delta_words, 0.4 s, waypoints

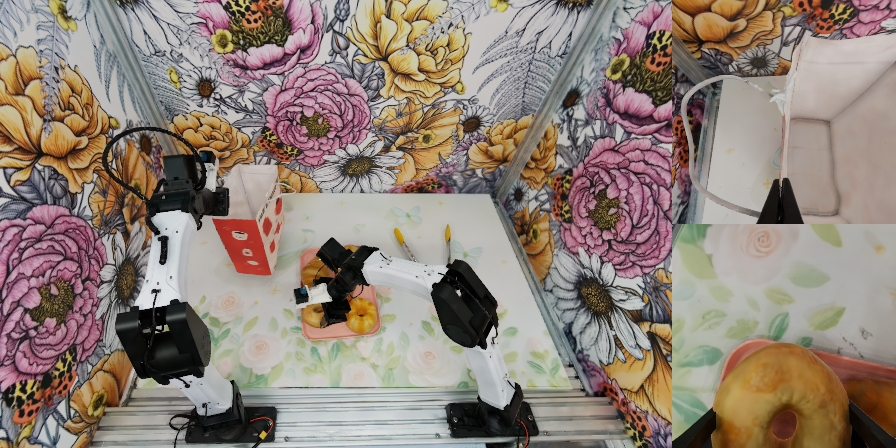R -41 833 392, -51 84 -19, -32 1 95, 79. L -298 598 591, 3 67 75, 100 1 -5, 2. Camera 888, 0 76 65, 100 -1 0

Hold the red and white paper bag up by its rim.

R left 5 up 80 away 23 tipaway 1 cw 9 tipleft 7 close 5 L right 16 up 1 near 48 tipnear 1 tipleft 4 close 2
